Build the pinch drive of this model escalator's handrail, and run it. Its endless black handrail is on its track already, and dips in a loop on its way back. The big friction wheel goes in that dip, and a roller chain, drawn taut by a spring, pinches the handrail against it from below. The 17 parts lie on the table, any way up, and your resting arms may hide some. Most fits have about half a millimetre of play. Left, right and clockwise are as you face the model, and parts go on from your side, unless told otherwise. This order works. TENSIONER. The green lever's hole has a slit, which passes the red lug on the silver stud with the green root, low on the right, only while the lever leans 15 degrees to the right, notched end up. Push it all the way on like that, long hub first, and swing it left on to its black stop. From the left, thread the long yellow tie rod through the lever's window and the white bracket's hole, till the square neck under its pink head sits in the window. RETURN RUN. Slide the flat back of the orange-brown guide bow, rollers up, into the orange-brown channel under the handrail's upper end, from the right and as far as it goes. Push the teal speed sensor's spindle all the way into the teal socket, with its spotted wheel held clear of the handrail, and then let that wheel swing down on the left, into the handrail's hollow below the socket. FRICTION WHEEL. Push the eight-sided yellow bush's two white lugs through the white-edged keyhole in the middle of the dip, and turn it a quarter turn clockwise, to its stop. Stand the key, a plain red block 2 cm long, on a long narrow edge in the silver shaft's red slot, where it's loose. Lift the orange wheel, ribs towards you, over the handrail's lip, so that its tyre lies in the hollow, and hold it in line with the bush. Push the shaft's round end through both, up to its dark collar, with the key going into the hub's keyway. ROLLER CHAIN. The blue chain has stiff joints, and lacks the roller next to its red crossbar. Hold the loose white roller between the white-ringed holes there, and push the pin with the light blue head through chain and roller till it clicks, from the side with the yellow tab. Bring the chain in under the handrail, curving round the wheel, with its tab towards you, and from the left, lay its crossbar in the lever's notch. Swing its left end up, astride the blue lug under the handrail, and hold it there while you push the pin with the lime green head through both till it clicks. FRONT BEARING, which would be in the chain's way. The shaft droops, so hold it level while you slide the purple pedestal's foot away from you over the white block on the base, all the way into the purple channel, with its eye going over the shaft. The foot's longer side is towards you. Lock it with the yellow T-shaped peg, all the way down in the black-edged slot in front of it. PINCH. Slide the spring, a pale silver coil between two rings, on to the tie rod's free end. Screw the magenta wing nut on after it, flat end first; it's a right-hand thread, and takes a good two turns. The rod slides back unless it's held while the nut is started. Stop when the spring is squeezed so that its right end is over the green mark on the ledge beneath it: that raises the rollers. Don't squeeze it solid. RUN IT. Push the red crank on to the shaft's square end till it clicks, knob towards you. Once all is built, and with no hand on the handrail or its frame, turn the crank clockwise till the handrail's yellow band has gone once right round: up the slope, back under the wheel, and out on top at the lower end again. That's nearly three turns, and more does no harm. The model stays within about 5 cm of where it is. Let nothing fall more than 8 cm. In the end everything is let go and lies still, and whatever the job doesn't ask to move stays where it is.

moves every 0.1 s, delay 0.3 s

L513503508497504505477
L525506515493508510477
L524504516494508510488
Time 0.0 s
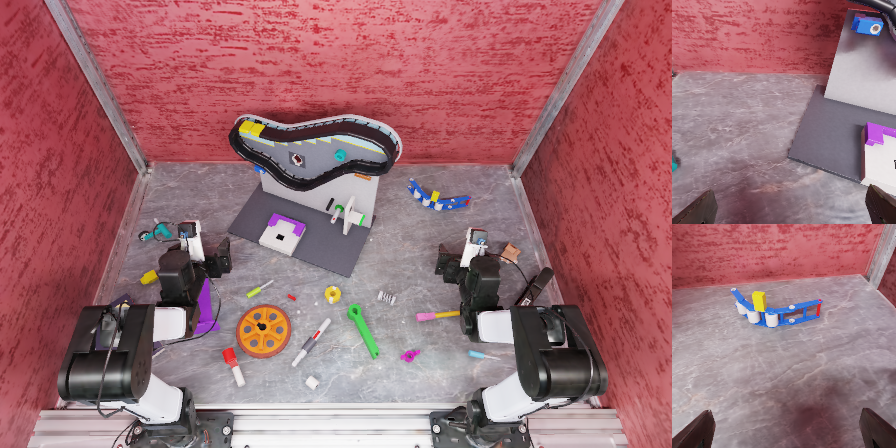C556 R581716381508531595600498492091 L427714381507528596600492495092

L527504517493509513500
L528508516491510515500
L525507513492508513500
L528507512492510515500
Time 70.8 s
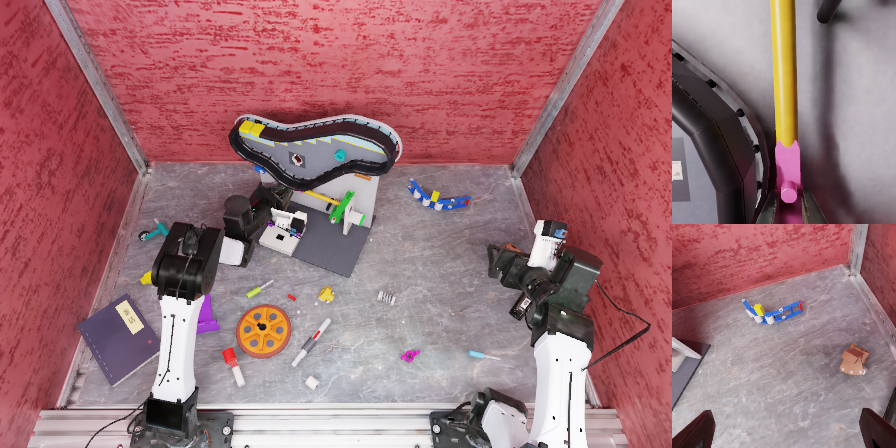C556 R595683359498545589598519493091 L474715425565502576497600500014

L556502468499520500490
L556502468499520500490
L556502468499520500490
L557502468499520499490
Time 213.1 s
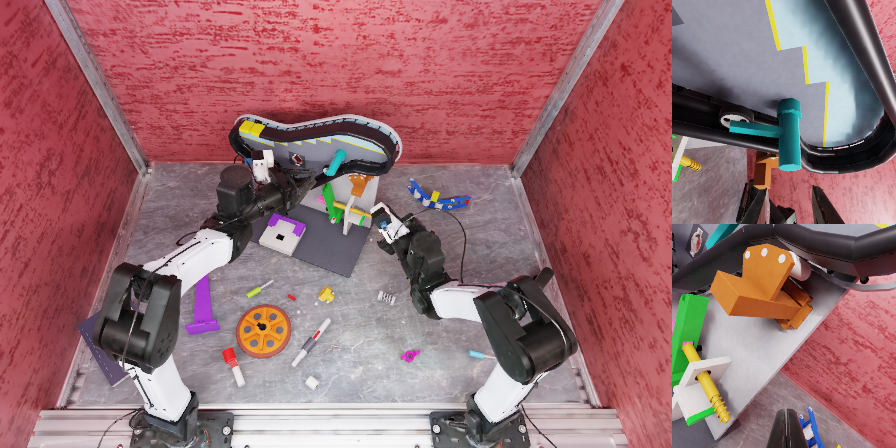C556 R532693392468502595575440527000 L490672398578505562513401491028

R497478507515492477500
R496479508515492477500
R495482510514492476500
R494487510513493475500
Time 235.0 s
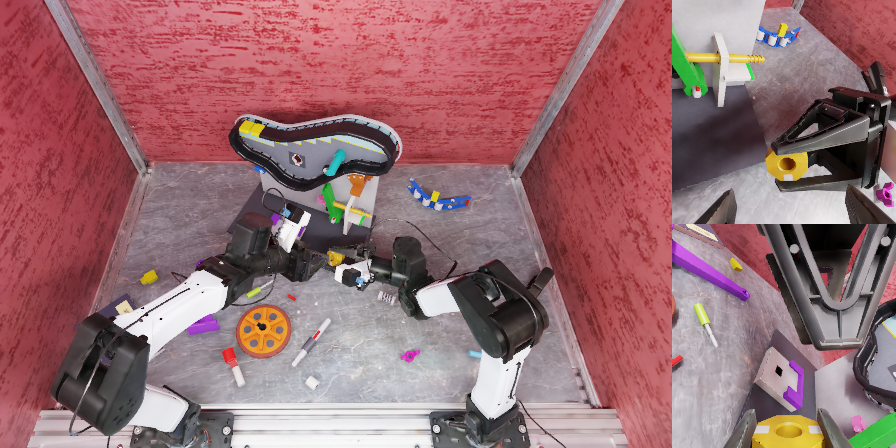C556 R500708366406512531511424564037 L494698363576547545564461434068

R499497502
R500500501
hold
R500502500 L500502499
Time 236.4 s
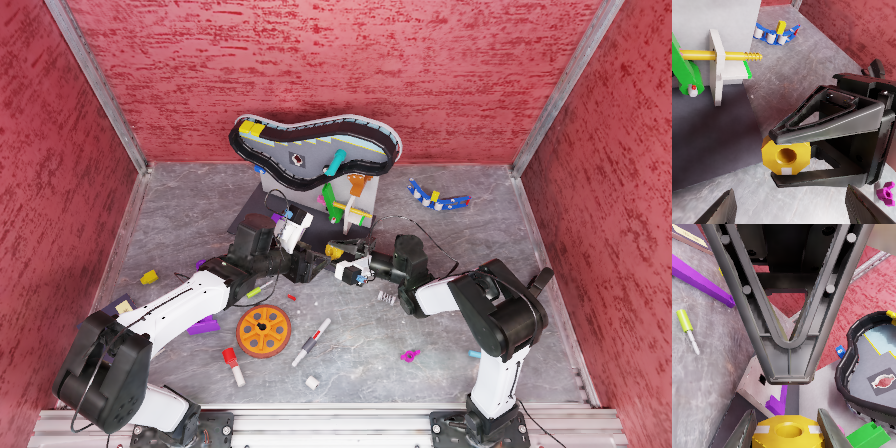C556 R499704368405507531514421559037 L494699363576547545563461433068

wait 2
L501501501
L503502502
L505504504
L507504506
L509503508
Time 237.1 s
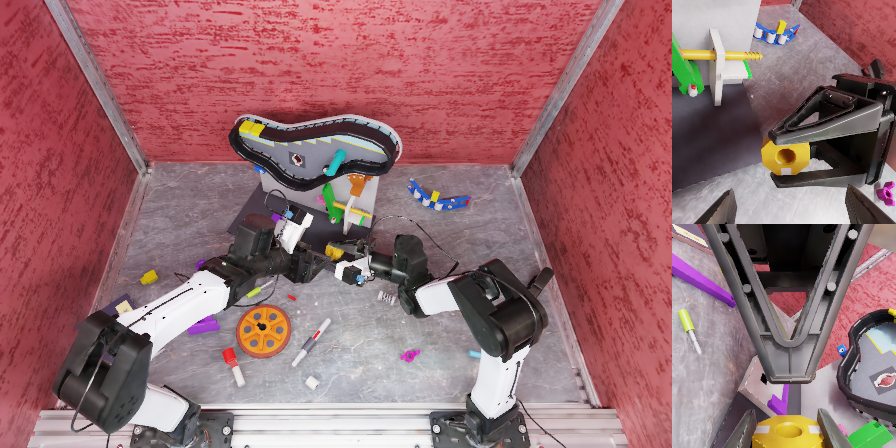C556 R499704368405507531514421560037 L495699363576547545564461433068

L511501510501499499500
L512498511
L511495512503499498500
L510491513504499497500
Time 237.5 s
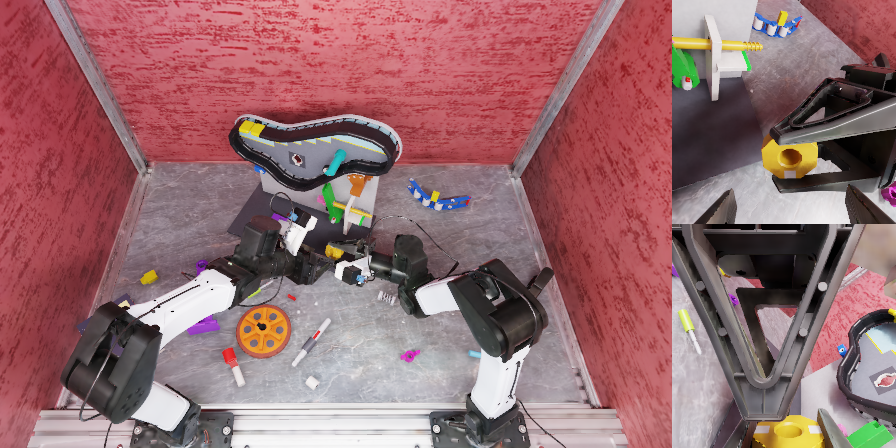C556 R499704368405507531514421560037 L496703364575549543564460434068

L508488511504499497500
L508488510503499497500
L509489510503499498500
L510491511503499498500
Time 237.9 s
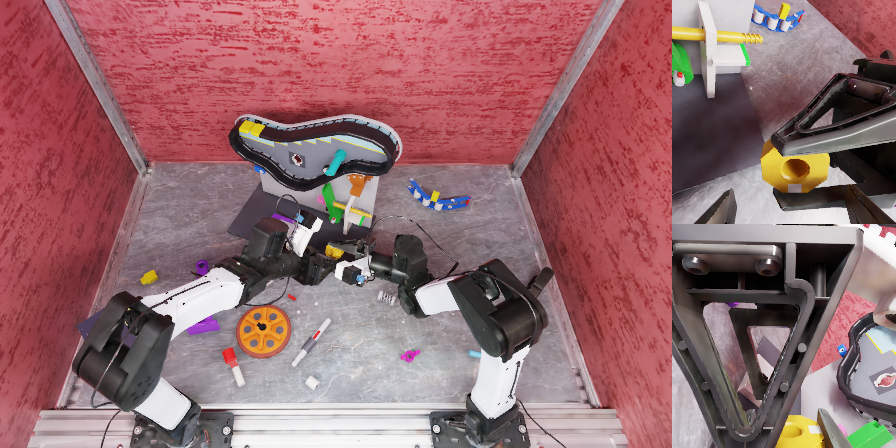C556 R499704368405508531514421560037 L499706365575550543564460435068

L510492510503500498500
R498498497 L508491508503500498500
R497497496 L508490507503500498500
R497496496 L506490506503500498500
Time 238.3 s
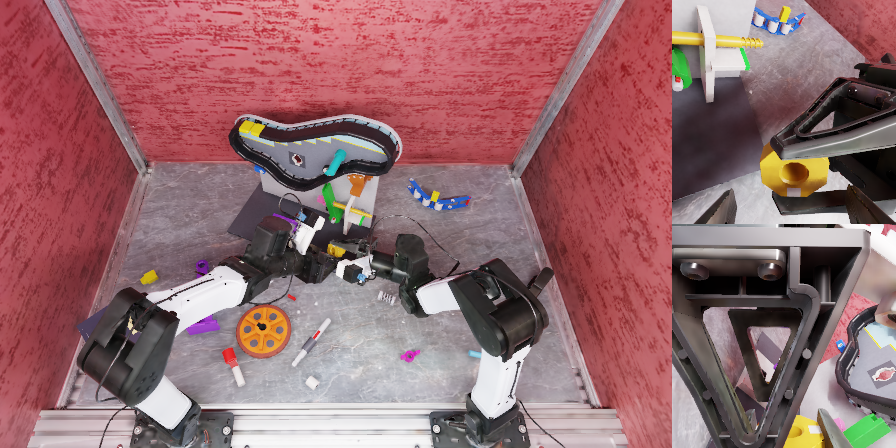C556 R500705369406508533514422560037 L500707366575550543564460435068

R498496497 L504490505
R500497499 L503490506
R501498500 L503490505
R501498501 L502491505
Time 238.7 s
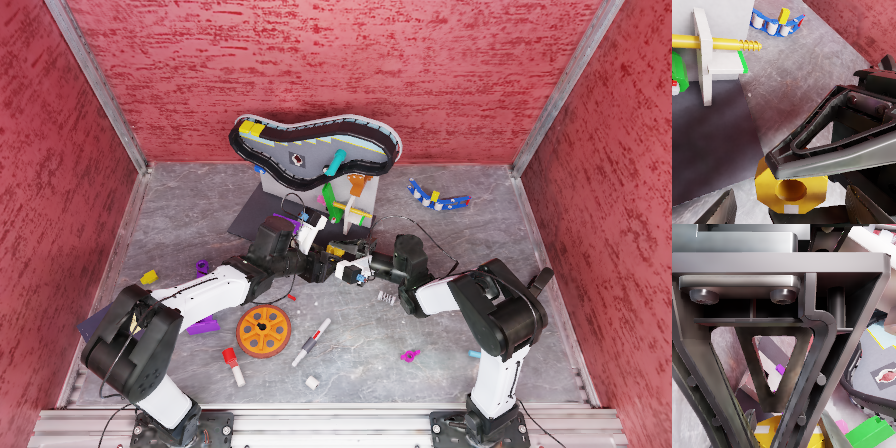C556 R500705368406508532514422561037 L502707367575549544564460435068

L502494503
L501497501
hold
L500499500500500500460
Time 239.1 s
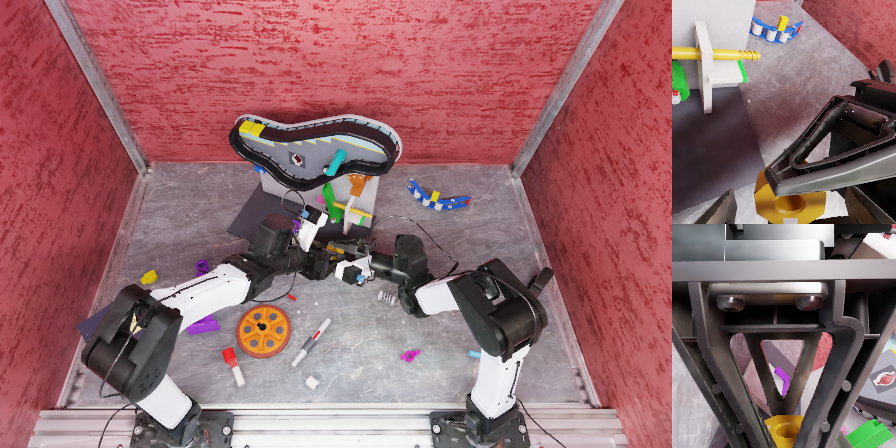C556 R500705368405507532514421560037 L502705368576548545564460434068

L500500500500500500460
L500500500500500500460
L500500500500500500463
L500500500500500500464
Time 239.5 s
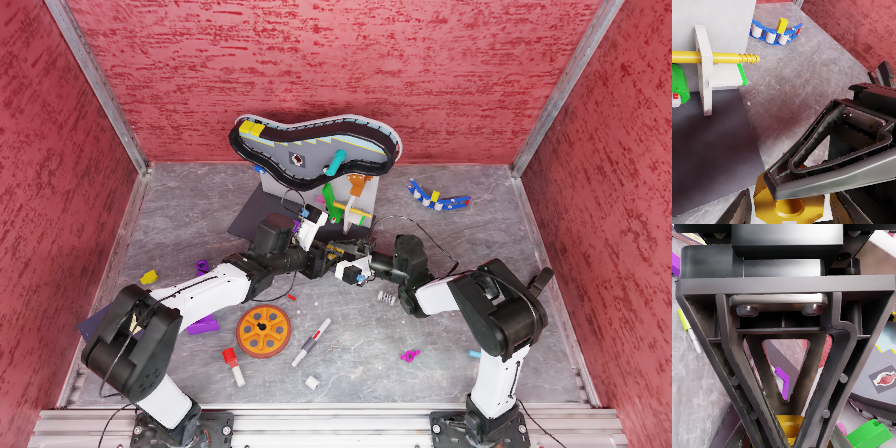C556 R500705368405507531514421560037 L502704368576547545564461434043

L500500500500500500464
hold
hold
hold
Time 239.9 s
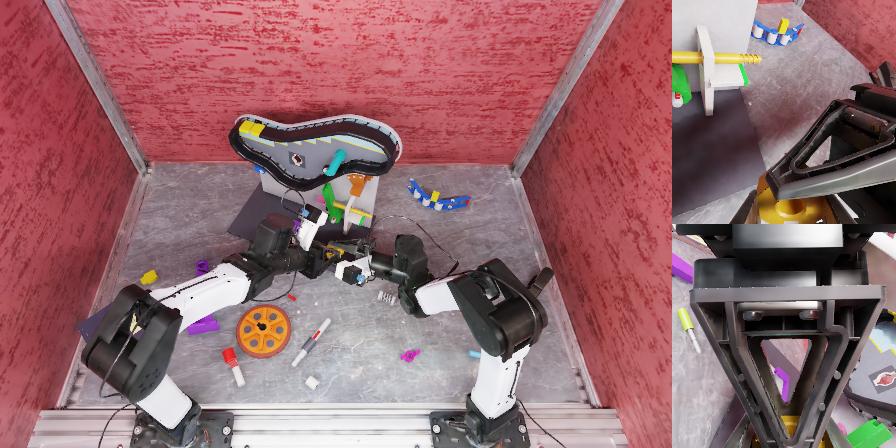C556 R500705368405507531514421560037 L502704369576547545564461434037

hold
R500500500500500500515
R500500500500500500515
R500500500500500500513
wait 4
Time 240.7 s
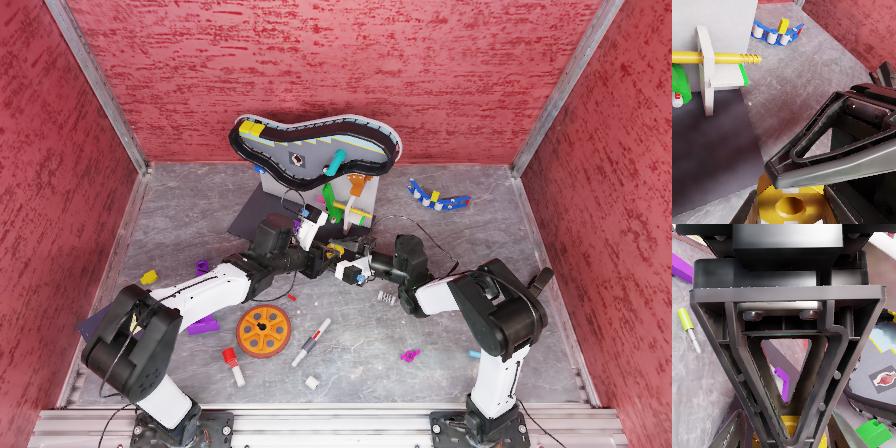C556 R500705368405507531514421560051 L502704369576547545564461434037

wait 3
R512499496 L492496512504497500490
R524498492 L484493525509494499490
R525499490 L483492528510493499490
R525502487 L477490535513492499490
R520505485 L474488537516491500490
R519506484 L474487536516491500490
R513505488 L471486536518490501490
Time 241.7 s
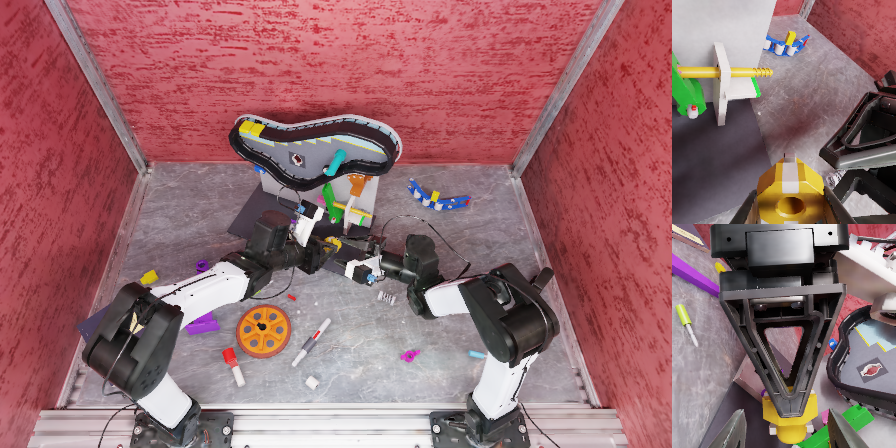C556 R506702367406506533516421559051 L500703373574544550566463435037

R506505492 L469485536519490501490
R502506493 L471487533517490501490
R502507494 L469489533518489502490
R502507495 L468489533518488502490
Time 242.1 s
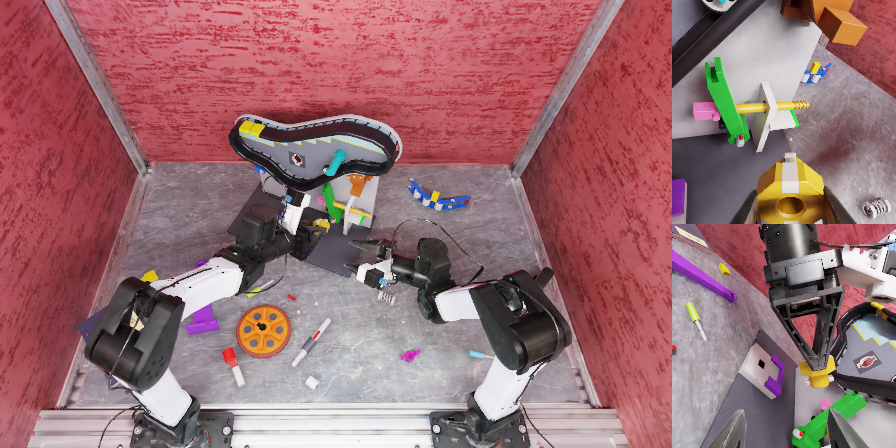C556 R510702365406506533516422560051 L494700382570537561571470436037

R502507495 L472490528516489502490
R502506496 L470490530517487503490
R501504498 L470488532519486503490
R501502499 L470488533521484503490
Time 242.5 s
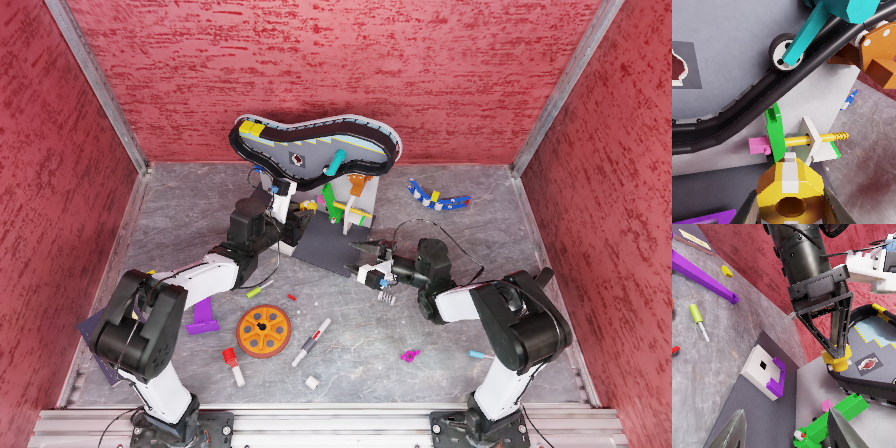C556 R511702364405507532515422560051 L485696393563525574578482440037

L471487533521483502490
R500502500 L476484529520485501490
L478480526518487501490
L485480524515490500490
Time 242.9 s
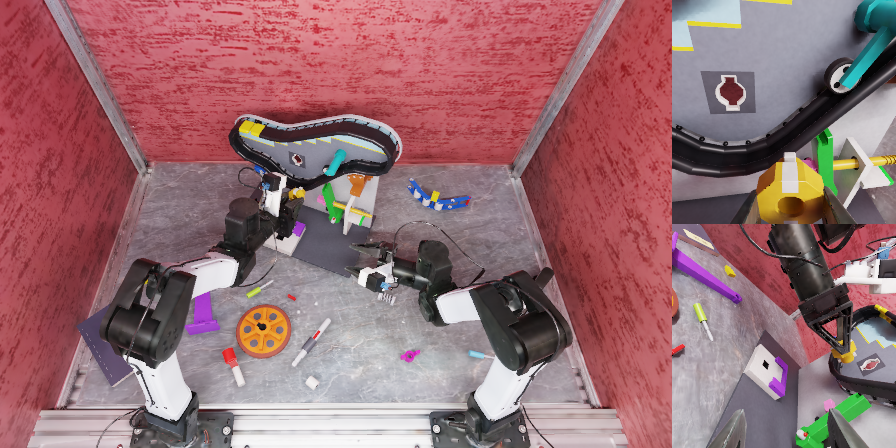C556 R511703363405507531514421560051 L479696402553515584585492448037

L490483521511492500490
L495488518508494500490
L496494514505496501490
L497497512503497501490
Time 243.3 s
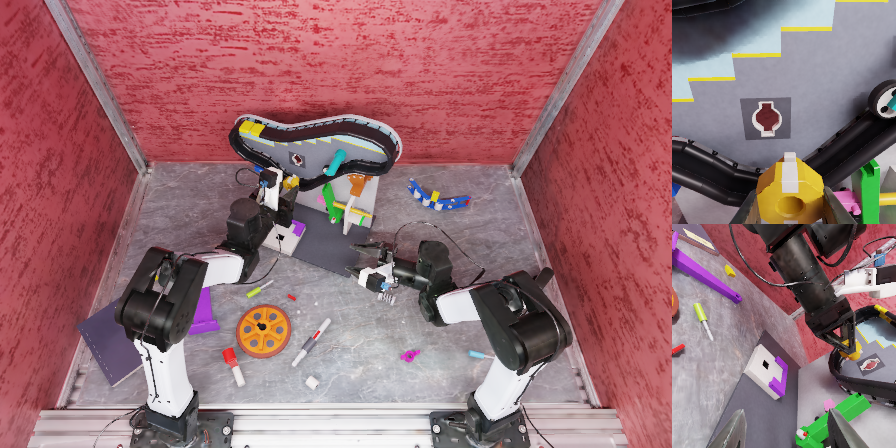C556 R511703363405507531514421560051 L476694410544503590590499456037

L496499511502497502490
L497500511501497502490
L497502511501497502490
L497504510
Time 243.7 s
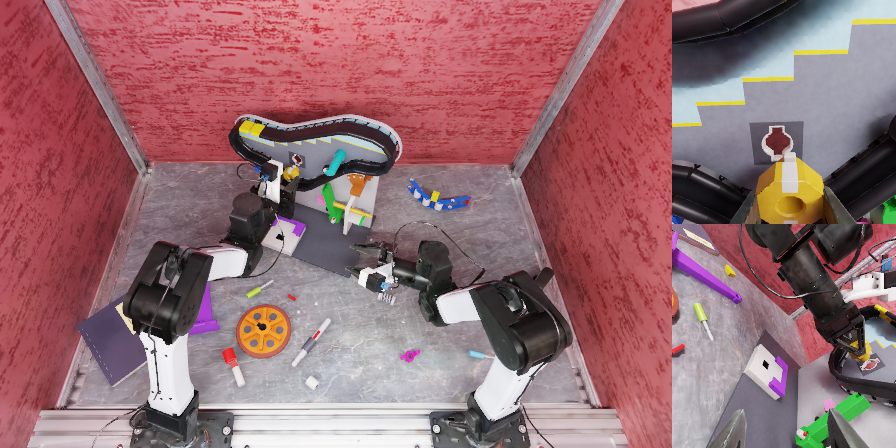C556 R511703363405507531514421560051 L476691414542498591591500458037

L497506507
L496506504
L496505502
L496506502
